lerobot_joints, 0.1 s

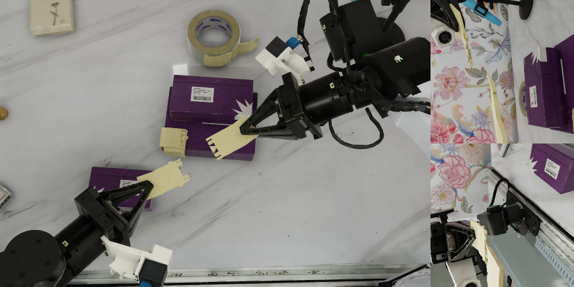R joints 21 89 82 -63 -61 26, 242 -51 257, -18 87 -45, 2 -46 -89, 2. L joints -63 26 26 -14 -18 79, 164 100 230, 69 -68 -24, -25 9 -96, 2. Camera -1 5 851, 35 -1 -94, -2 -100 0
{"right_j1.pos": 21.2, "right_j2.pos": 89.2, "right_j3.pos": 81.9, "right_j4.pos": -62.8, "right_j5.pos": -61.4, "right_j6.pos": 26.5, "right_grip.pos": 2, "left_j1.pos": -62.8, "left_j2.pos": 25.8, "left_j3.pos": 25.8, "left_j4.pos": -13.9, "left_j5.pos": -17.7, "left_j6.pos": 78.7, "left_grip.pos": 2}

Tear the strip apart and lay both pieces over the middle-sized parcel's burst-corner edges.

{"right_j1.pos": 18.2, "right_j2.pos": 88.0, "right_j3.pos": 77.8, "right_j4.pos": -56.8, "right_j5.pos": -61.1, "right_j6.pos": 28.4, "right_grip.pos": 0, "left_j1.pos": -63.9, "left_j2.pos": 28.8, "left_j3.pos": 27.8, "left_j4.pos": -15.0, "left_j5.pos": -21.6, "left_j6.pos": 77.3, "left_grip.pos": 0}
